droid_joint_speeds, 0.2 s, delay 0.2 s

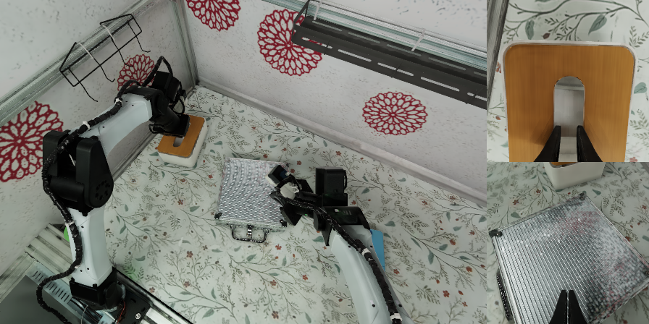R joints 29 127 99 -29 -38 -40, 419 52 111, 9 75 -65, 99 -14 -2, 0. L joints 16 128 105 -51 1 -3, 484 428 73, 30 5 -95, 29 -96 4, 17. Camera 154 -3 764, 42 24 -87, 49 -87 -1

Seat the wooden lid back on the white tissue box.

[0.00, 0.00, 0.00, 0.00, 0.00, 0.00, 1.00, 0.00, 0.03, 0.04, -0.04, 0.01, 0.04, 0.62]
